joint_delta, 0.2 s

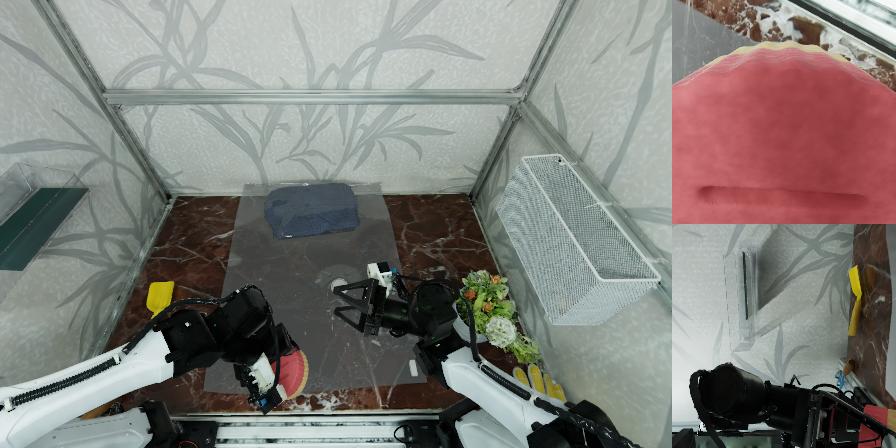R joints 23 64 18 45 -52 90, 219 -66 217, 25 97 -1, -2 -1 -100, 94. L joints -50 68 45 -41 14 98, 137 66 109, 4 -48 -88, -45 78 -44, 81. Camera -51 -59 800, 64 0 -77, 0 -100 0

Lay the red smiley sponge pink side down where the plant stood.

R500500500500500500501 L669428434744703534459
